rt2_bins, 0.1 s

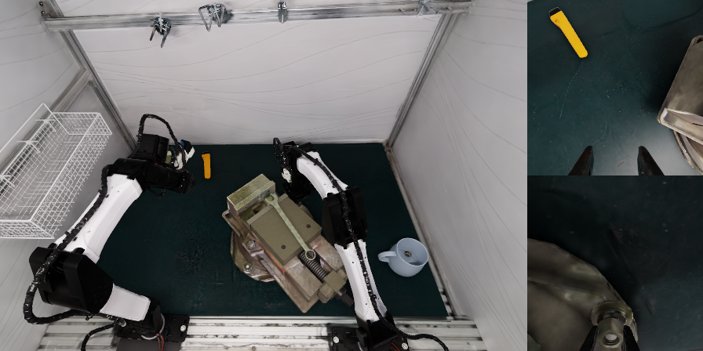R 434 -110 45, -2 -2 -100, 46 -89 1, 18. L 373 245 218, 52 -19 -83, -34 -94 0, 36. Camera -118 -63 870, 63 8 -78, 8 -100 -4

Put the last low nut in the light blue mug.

0 128 127 133 128 128 128 255 128 128 128 128 128 128 155
